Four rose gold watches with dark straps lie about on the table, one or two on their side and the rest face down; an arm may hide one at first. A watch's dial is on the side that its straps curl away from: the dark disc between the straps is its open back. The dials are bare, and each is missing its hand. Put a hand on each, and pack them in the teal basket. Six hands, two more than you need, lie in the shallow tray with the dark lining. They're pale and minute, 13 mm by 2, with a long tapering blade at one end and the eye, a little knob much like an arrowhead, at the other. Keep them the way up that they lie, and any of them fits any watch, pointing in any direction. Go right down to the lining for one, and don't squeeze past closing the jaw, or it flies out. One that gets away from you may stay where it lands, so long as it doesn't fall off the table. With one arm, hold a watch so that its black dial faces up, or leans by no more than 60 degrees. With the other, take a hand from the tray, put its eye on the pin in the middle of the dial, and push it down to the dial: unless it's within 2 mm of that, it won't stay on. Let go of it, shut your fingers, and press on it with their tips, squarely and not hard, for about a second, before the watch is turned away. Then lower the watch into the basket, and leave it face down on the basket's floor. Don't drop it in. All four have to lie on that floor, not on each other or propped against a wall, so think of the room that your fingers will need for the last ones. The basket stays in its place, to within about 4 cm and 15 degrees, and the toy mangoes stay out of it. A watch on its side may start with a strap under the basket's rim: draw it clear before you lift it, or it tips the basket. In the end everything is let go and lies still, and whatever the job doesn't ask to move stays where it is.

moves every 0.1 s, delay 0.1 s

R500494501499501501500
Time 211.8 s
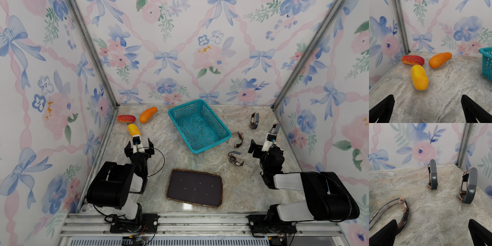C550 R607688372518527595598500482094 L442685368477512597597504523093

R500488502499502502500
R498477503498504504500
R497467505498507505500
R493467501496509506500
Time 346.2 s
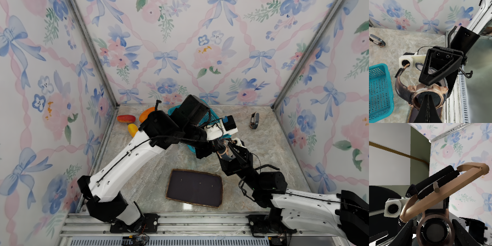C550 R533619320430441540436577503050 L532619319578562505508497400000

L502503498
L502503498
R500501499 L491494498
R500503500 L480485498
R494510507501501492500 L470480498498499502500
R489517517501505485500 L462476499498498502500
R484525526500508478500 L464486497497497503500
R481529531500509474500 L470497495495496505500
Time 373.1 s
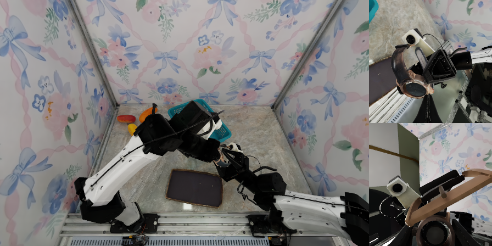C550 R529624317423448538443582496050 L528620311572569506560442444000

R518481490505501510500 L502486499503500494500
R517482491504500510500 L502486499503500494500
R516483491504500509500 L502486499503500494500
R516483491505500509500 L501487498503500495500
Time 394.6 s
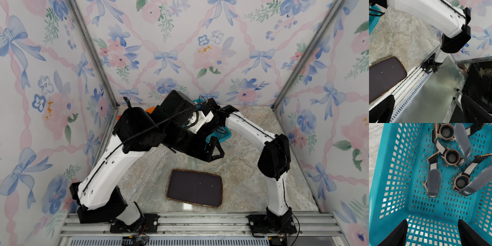C550 R527681383475592530575499566066 L520609310575565507557441443092

R492456508508500508500
R492460508508500508500
R491462508508500508500
R490461509508500508500
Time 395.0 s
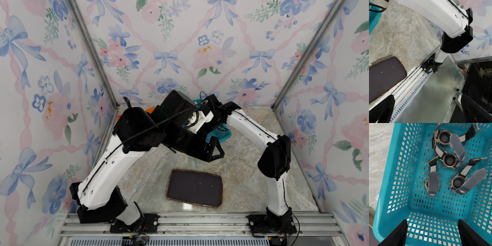C550 R527677382475592530575499566066 L520609310575565507557441443092

R489459510509500509500
R489461511509500509500
R490468510508500508500
R490471510507500508500
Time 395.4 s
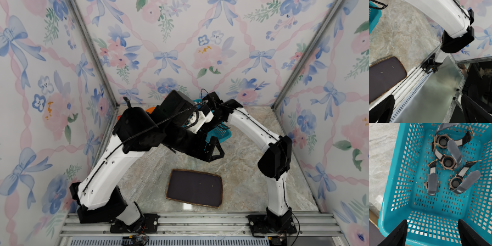C550 R527673382474591531575499566066 L520609310575565507557441443092

R490473511507500508500
R489474511508500508500
R489476511508500508500
R489477511507500508500
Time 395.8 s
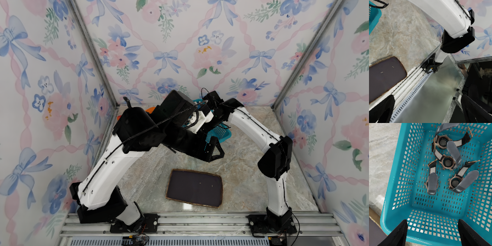C550 R527672382474591531575499566066 L520609310575565507557441443092

R490477511507500508500
R491480509507500507500
R493487505504500505500
R496492501502500503500
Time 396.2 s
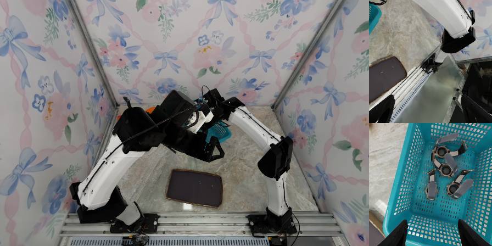C550 R525668385470588536575499566066 L520609310575565507557441443092

R499494499
R500495499
R501495499
R501495498
